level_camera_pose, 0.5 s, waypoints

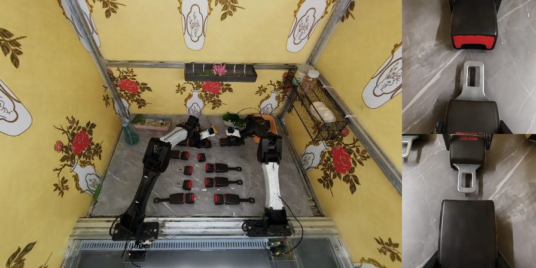R 196 880 645, -76 65 -6, -10 -3 99, 48. L 49 873 627, 67 74 12, 15 2 -99, 49. Camera 899, 1 78 63, 100 -1 0
R549720411424565494490497599048 L512718407567574512515502401049

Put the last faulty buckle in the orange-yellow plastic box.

R549719411424565493489497599030 L514715407566574512515502401030
